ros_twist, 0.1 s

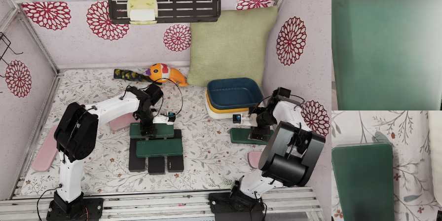R 285 -417 84, 27 11 -96, 96 -15 26, 93. L 309 10 52, -1 -20 -98, -100 0 1, 70. Camera -139 -30 838, 57 -2 -82, -4 -100 0

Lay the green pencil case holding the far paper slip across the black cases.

right_twist: {linear: {x: 0.015, y: -0.021, z: -0.071}, angular: {x: -0.11, y: 0.54, z: 0.04}}
right_gripper: {position: 0.093}
left_twist: {linear: {x: -0.004, y: 0.003, z: -0.009}, angular: {x: 0.01, y: 0.03, z: -0.07}}
left_gripper: {position: 0.085}
